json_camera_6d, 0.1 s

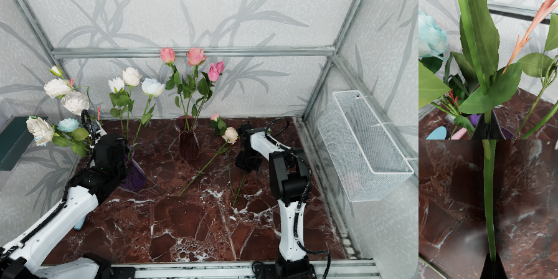R 165 143 1001, 0 64 77, 88 36 -30, 1. L -352 -3 761, -50 -50 70, 84 -49 25, 2. Camera 882, 0 -63 -78
{"right": {"position": [0.165, 0.143, 1.001], "rotation": [0.466, -0.680, 0.566, 0.885, 0.360, -0.295], "gripper": 0.001}, "left": {"position": [-0.352, -0.003, 0.761], "rotation": [-0.216, -0.715, -0.665, 0.837, -0.486, 0.251], "gripper": 0.002}}

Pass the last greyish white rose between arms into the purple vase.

{"right": {"position": [0.167, 0.149, 1.005], "rotation": [0.458, -0.682, 0.569, 0.889, 0.348, -0.298], "gripper": 0.000}, "left": {"position": [-0.353, 0.011, 0.774], "rotation": [-0.257, -0.718, -0.647, 0.840, -0.497, 0.217], "gripper": 0.000}}
